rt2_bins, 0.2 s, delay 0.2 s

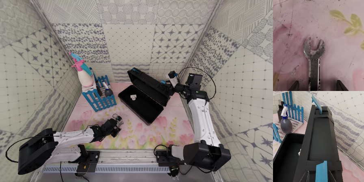R 381 -249 357, 66 67 -34, 74 -65 14, 22. L 196 95 14, 44 -34 -83, -62 -79 0, 49. Camera -47 -60 802, 64 -1 -77, 0 -100 0

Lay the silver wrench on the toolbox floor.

0 128 128 128 128 128 128 198 128 128 128 129 128 129 240
